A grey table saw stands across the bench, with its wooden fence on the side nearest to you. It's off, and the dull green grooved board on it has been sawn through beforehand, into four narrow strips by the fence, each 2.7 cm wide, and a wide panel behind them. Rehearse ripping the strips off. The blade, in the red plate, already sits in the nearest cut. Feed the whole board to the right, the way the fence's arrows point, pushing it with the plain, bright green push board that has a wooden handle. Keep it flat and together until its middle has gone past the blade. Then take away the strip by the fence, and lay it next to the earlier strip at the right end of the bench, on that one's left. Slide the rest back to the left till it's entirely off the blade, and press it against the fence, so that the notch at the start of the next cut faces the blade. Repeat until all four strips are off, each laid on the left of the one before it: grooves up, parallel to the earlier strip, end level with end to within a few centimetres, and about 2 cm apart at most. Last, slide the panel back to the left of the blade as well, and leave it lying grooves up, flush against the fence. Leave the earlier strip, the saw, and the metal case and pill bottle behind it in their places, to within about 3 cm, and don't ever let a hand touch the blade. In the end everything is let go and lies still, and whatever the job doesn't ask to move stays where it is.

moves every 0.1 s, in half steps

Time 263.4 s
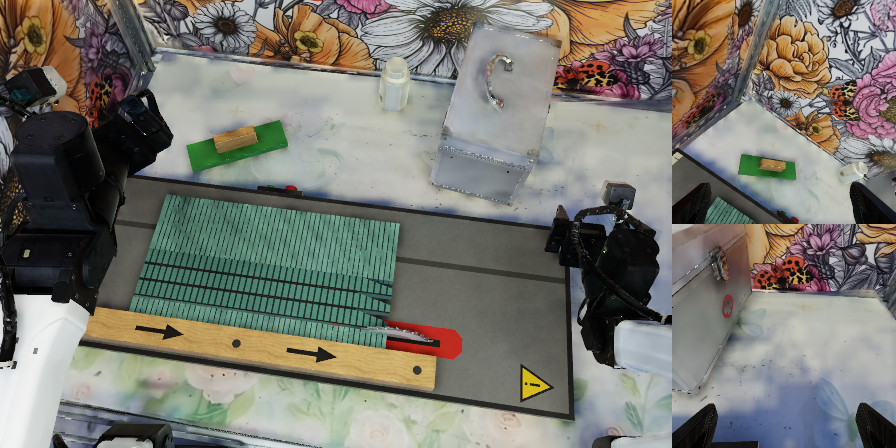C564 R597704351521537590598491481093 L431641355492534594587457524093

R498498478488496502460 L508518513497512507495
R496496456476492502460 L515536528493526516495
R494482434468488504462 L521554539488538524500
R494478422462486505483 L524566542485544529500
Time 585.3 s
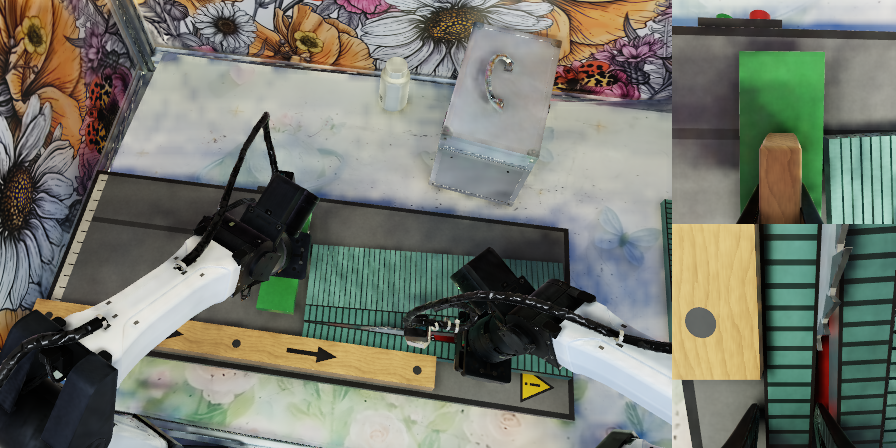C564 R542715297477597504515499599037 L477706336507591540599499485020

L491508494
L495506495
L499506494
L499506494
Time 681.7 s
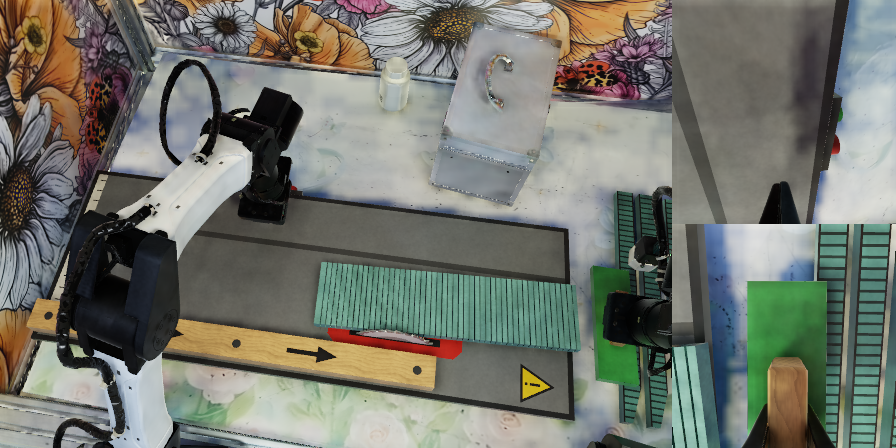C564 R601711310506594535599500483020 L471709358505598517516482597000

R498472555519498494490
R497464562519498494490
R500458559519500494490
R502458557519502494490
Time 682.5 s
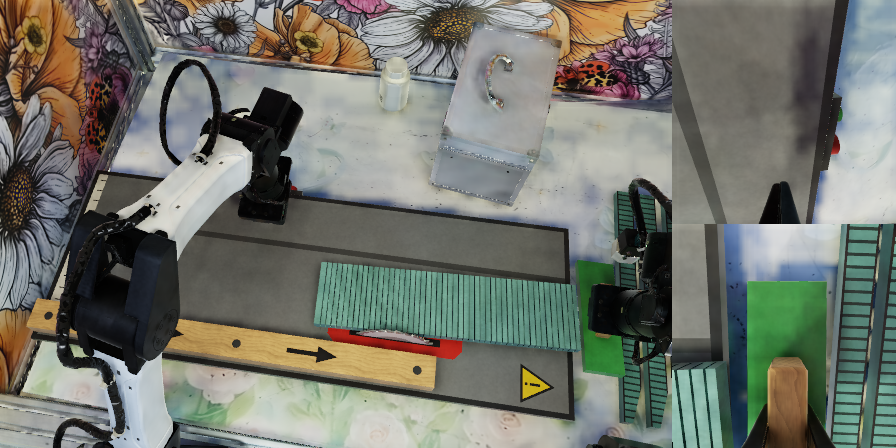C564 R597714314505594534599500485020 L471709358505598517516482597000

R507458548520500496490
R508456545520500496490
R506456546520500496490
R508456545520500496490
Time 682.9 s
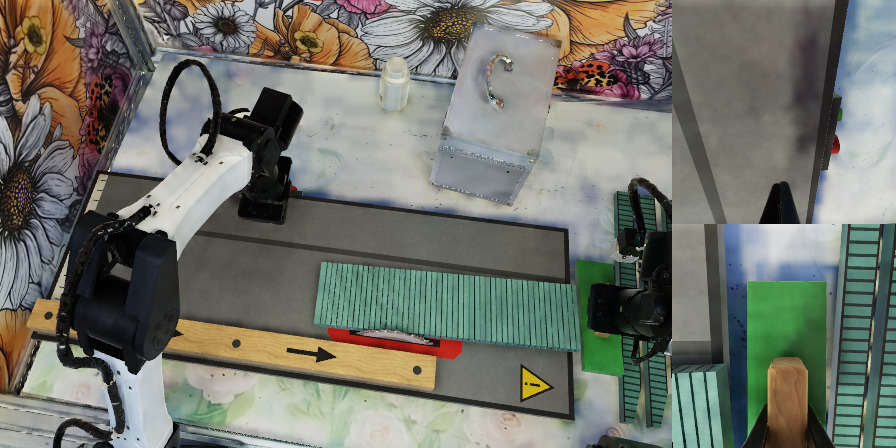C564 R598714314505594534599501485020 L471709358505598517516482597000

R508456545519500494490
R507462539517498495490
R503476526512498498490
R502490510
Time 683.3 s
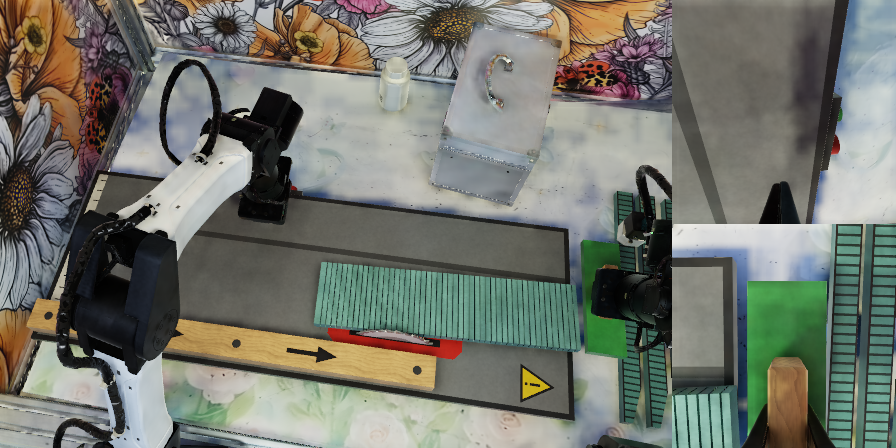C564 R598709319506591541599500485020 L471709358505598517516482597000

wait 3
R492498501
R484500503500496502490
R476502504501494504490
R474504503501494506490
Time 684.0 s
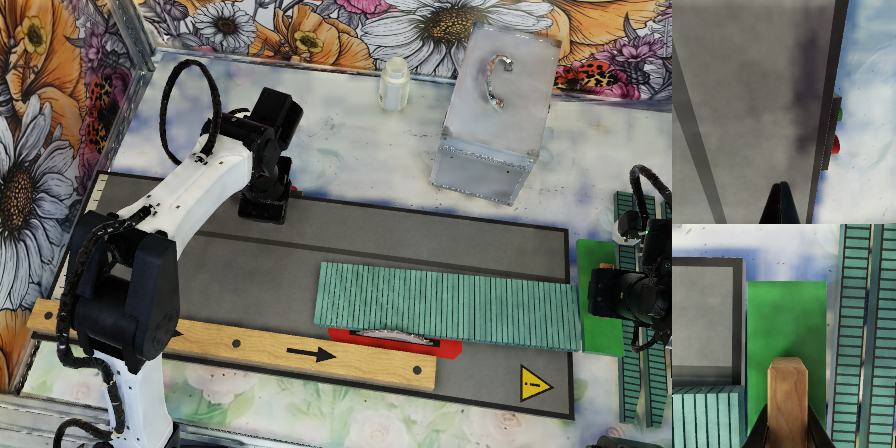C564 R597709320505591541599500487020 L471709358505598517516482597000

R470506501502494510490
R466506502502494512490
R462508501501496514490
R451508501501494518490
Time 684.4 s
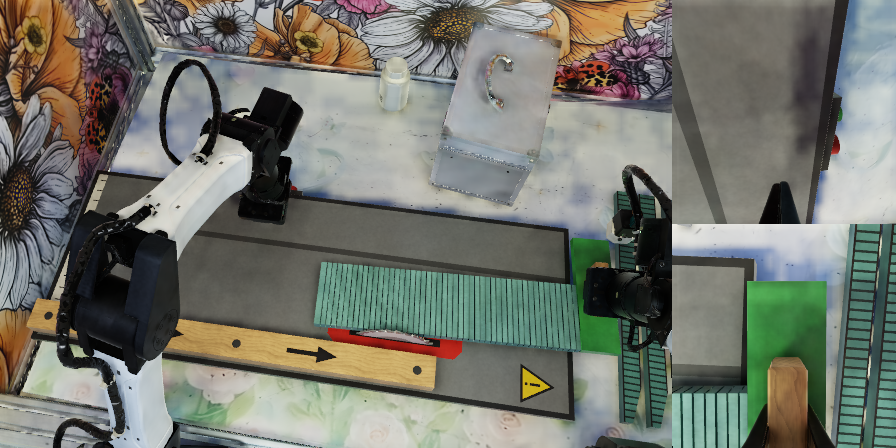C564 R595709320505591541599499489020 L471709358505598517516482597000

R443508500500494524490
R433508500501492528490
R419506502501492530490
R405504505501492530490
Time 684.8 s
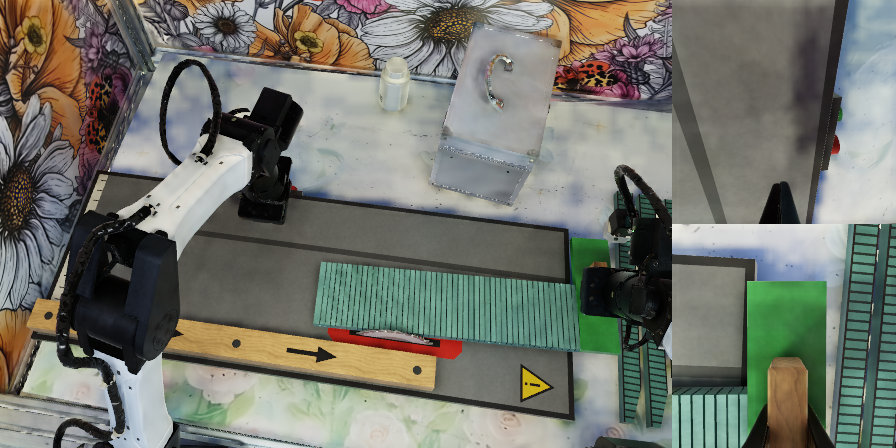C564 R594709321507591541599497490020 L471709358505598517516482597000

R392504507502492534490
R394502507502492532490
R396502509501494528490
R394500511501496526490
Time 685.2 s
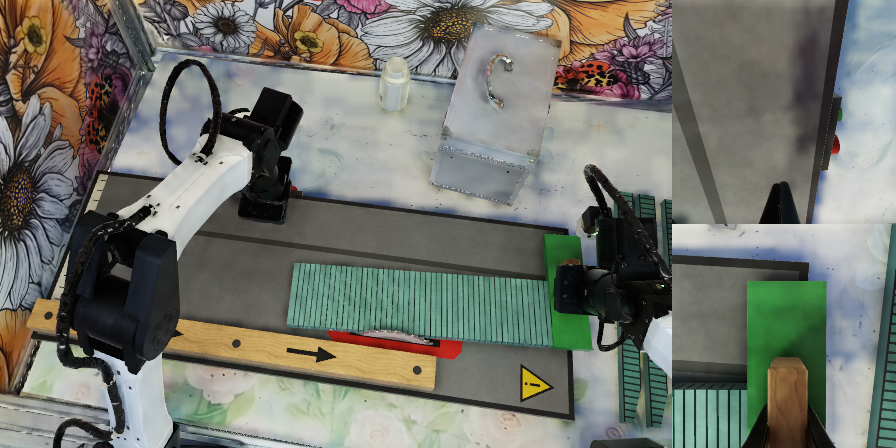C564 R583709322503590543600501492020 L471709358505598517516482597000

R393498513500496524490
R391496518500496524490
R394492519502498524490
R392490519502500524490
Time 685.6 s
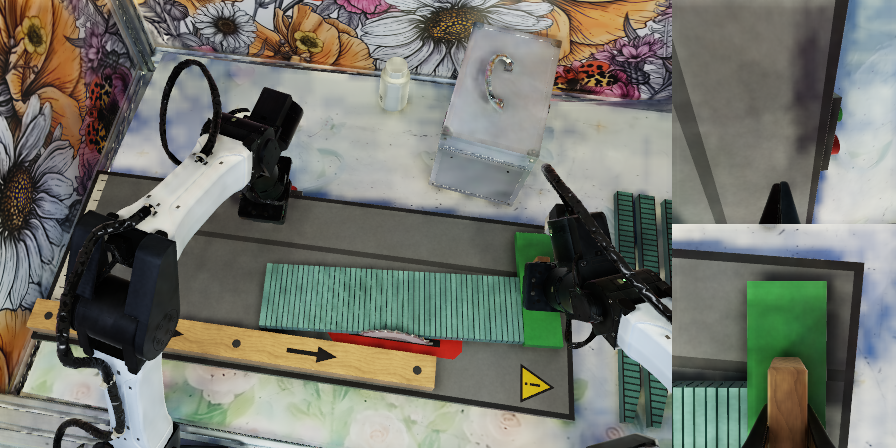C564 R573709323502591542600501493020 L471709358505598517516482597000

R392490519505500526490
R392490521505500526490
R392490521505500526490
R390488524505500526490
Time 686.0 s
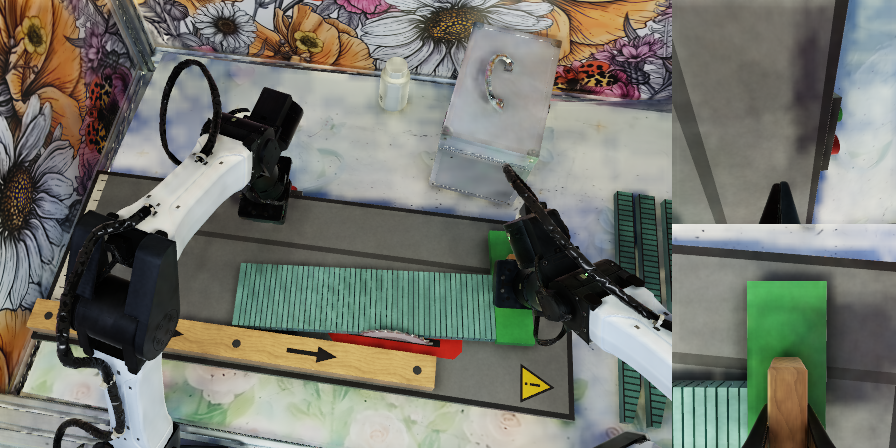C564 R562709324501591542600501494020 L471709358505598517516482597000

R387484524505502526490
R387484524507502525490
R387484524507502525490
R389484524507502525490
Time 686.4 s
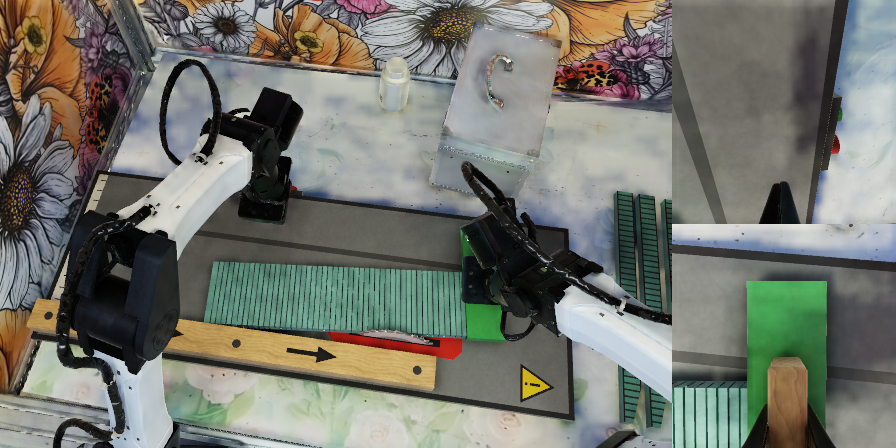C564 R552709326500591542600502495020 L471709358505598517516482597000

R390484524507502525490
R392482523507502525490
R394482523507502525490
R396482523507502525490
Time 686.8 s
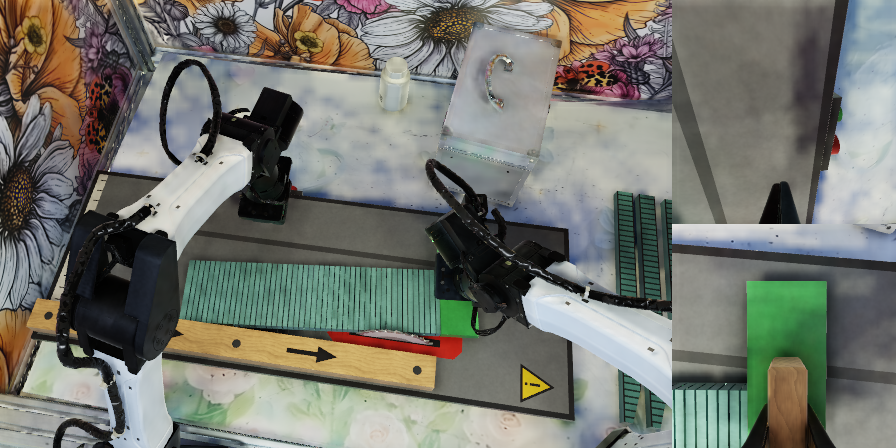C564 R542709327500591542600502495020 L471709358505598517516482597000

R396482523507502525490
R394482521507502525490
R394482521507502525490
R390482520509500527490
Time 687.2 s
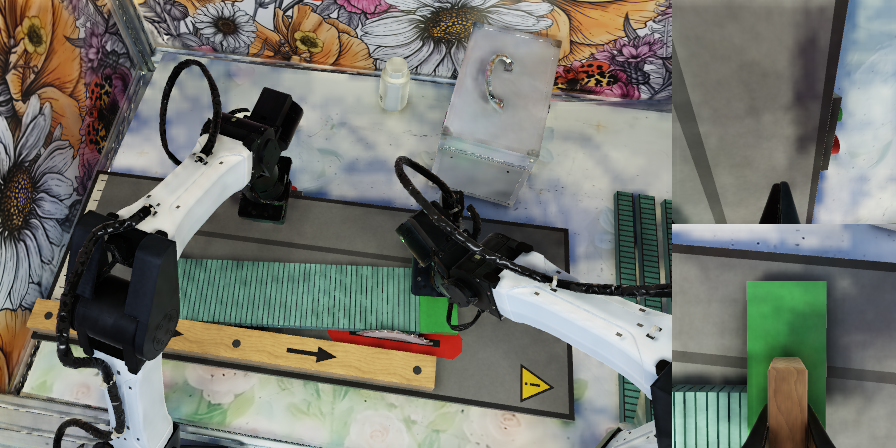C564 R535709328501591541600502495020 L471709358505598517516482597000

R386482521509500529490
R384480521509500529490
R382480521507500529490
R382478519507500529490
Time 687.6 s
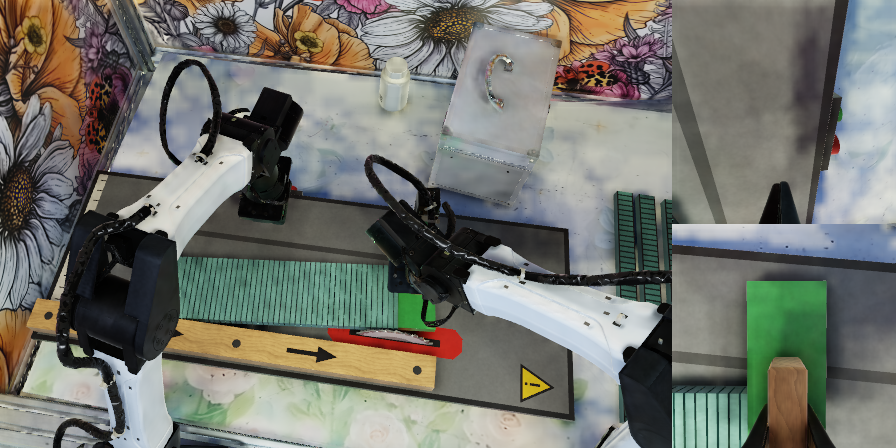C564 R526709330501591542600502495020 L471709358505598517516482597000

R387480518507500529490
R393480515507500529490
R399480516507500529490
R401482516507500527490
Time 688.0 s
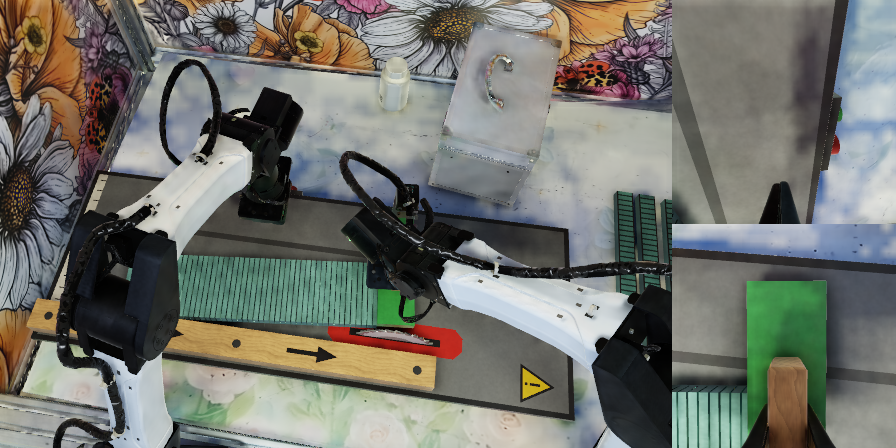C564 R519708331499591542600503495020 L471709358505598517516482597000

R401482514507500527490
R401482514507500527490
R401482514509500527490
R399482514509500527490
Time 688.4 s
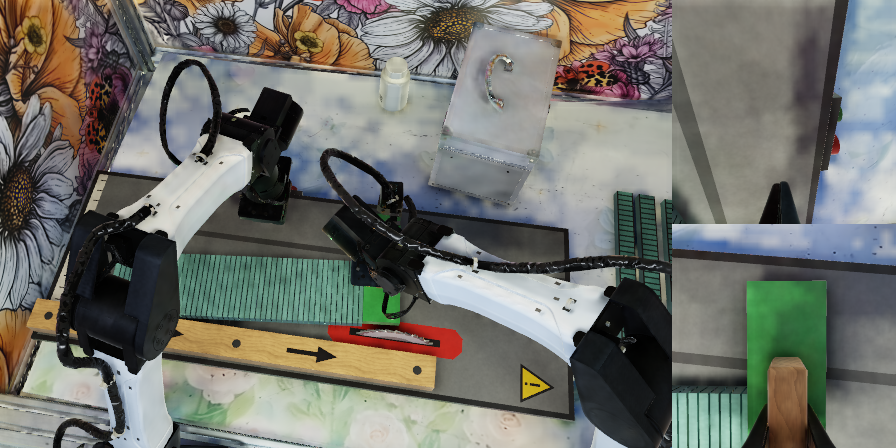C564 R514708332500591542600503495020 L471709358505598517516482597000

R403482513509500529490
R405482513507500529490
R409482512507500529490
R411482512507500527490
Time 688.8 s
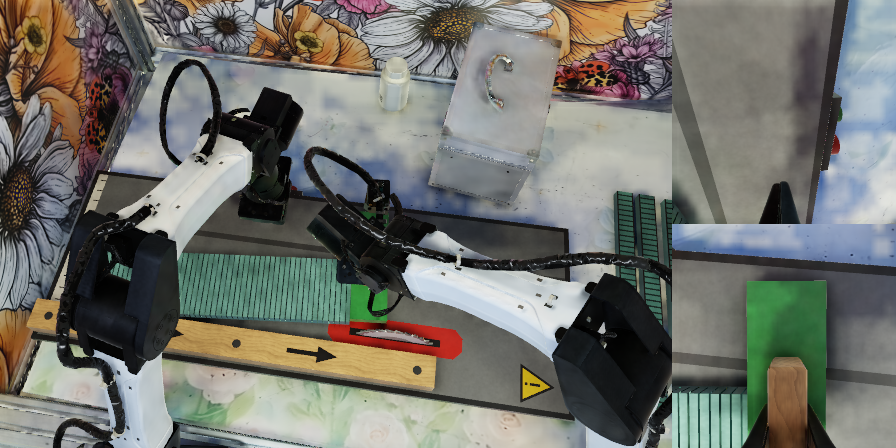C564 R509708333499591542600504495020 L471709358505598517516482597000

R410482510507500527490
R412482510507500527490
R418482509507500529490
R424484508509500529490
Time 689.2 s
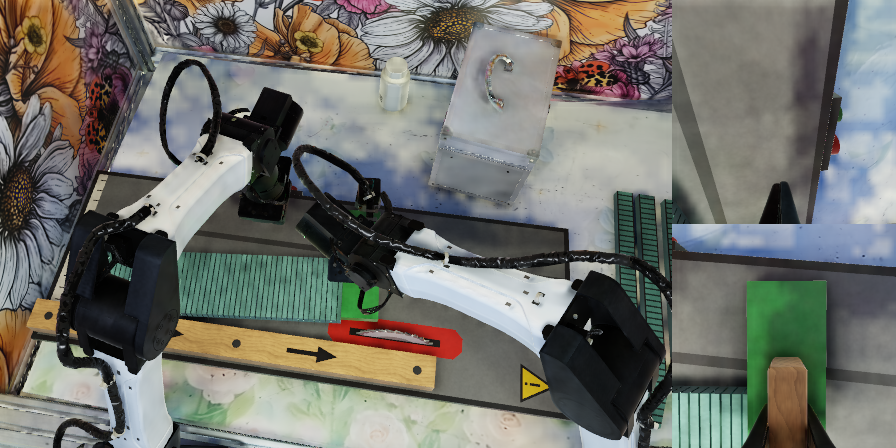C564 R506708333499591542600504495020 L471709358505598517516482597000

R450492505507502519490
R467500506504502511490
R472502505504502509490
R482506503503502506490
R492508501502502502490
R498510500502502500490
R504512499502502498490
R510514500501502494490
R510514498
R516512499501502494490
R522512498501502492490
R528512497500502490490
R528512497500502490490
R526512495500502490490
R525510493500502490490
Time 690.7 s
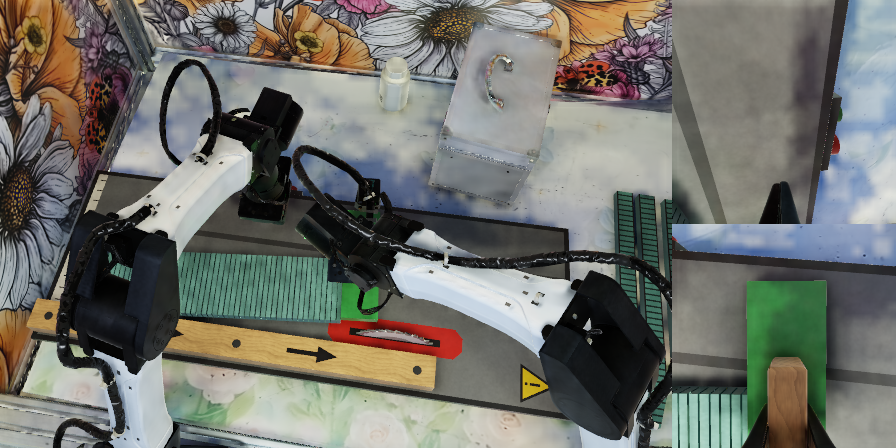C564 R506708333499591542600504495020 L471709358505598517516482597000

R525510493500502490490
R526510495500502490490
R526510495500502490490
R524506496500502490490
R518500497501500494490
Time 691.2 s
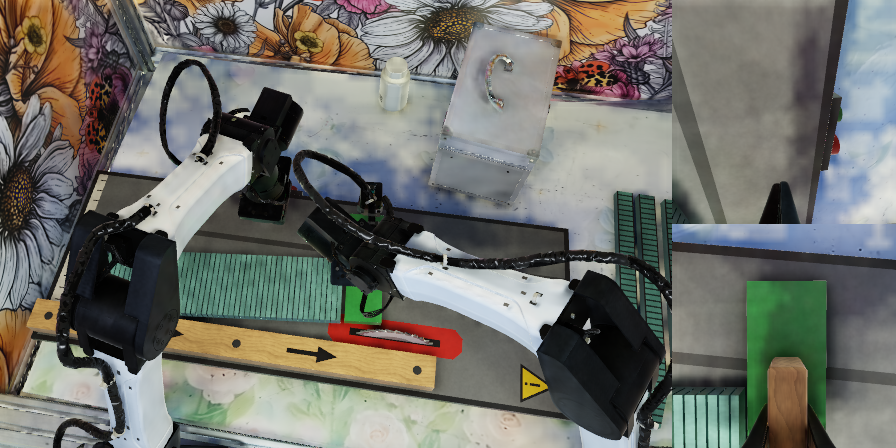C564 R508710333501591541600501494020 L471709358505598517516482597000

R512496500
R510496498
R504492501
R504492499
